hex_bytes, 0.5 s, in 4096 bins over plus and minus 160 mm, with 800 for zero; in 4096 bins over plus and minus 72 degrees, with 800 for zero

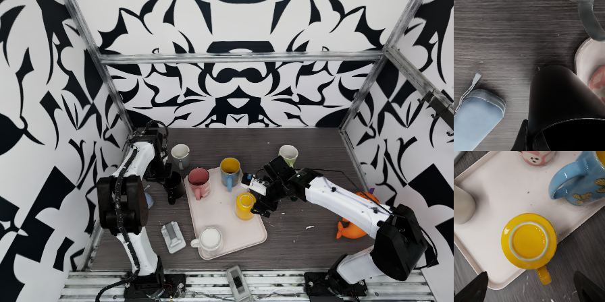R 112 760 376, -45 88 16, 35 1 94, 93. L -262 795 474, 0 100 2, 100 0 1, 7. Camera 893, 0 78 62, 100 0 0

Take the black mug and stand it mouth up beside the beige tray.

7F98038067FB7FD7FB00080F8047FA8038097FFFFF
